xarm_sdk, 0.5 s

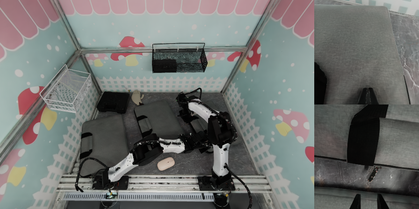R 390 -173 72, 10 -14 -98, -90 -45 -3, 20. L 228 -301 55, 30 -78 -55, -93 -36 0, 0. Camera -124 34 883, 63 1 -77, 1 -100 0
right.set_servo_cartesian([390.4, -173.3, 71.6, -178.4, -9.9, -63.8])
right.set_gripper_position(181)
left.set_servo_cartesian([227.6, -300.6, 54.7, -179.6, -56.9, -69.5])
left.set_gripper_position(0)

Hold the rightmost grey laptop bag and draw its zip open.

right.set_servo_cartesian([371.0, -244.9, 106.9, -178.0, -17.3, -19.9])
right.set_gripper_position(371)
left.set_servo_cartesian([218.3, -284.1, 85.6, -179.7, -54.9, -70.0])
